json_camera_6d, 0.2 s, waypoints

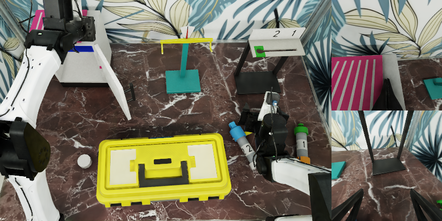R 316 -7 848, 18 -64 75, 98 15 -11, 95. L -248 -268 795, 6 -47 88, 100 4 -5, 0. Camera 843, 0 -45 -89
{"right": {"position": [0.316, -0.007, 0.848], "rotation": [0.043, -0.755, -0.654, 0.982, 0.153, -0.112], "gripper": 0.095}, "left": {"position": [-0.248, -0.268, 0.795], "rotation": [0.016, -0.881, -0.474, 0.998, 0.044, -0.047], "gripper": 0.000}}

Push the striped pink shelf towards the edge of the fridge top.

{"right": {"position": [0.316, -0.007, 0.848], "rotation": [0.043, -0.755, -0.654, 0.982, 0.153, -0.112], "gripper": 0.095}, "left": {"position": [-0.261, -0.281, 0.771], "rotation": [0.005, -0.853, -0.521, 1.000, 0.018, -0.020], "gripper": 0.000}}
